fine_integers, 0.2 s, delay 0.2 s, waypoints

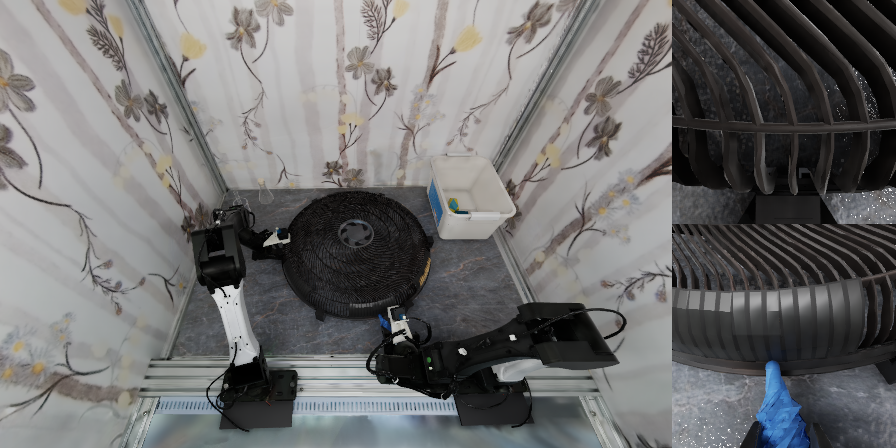R 129 -58 49, 77 23 -59, 22 -97 -8, 27. L 419 302 23, 4 -57 -82, -100 -6 0, 27. Camera -127 88 870, 62 0 -78, -3 -100 -2
12936,-5796,4902,-26462,-2414,-13215,2664,41880,30186,2330,19413,-18261,6047,2692

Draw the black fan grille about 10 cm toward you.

12935,-5407,5078,-26366,-2265,-13185,0,41313,30065,2045,19185,-18424,5840,0
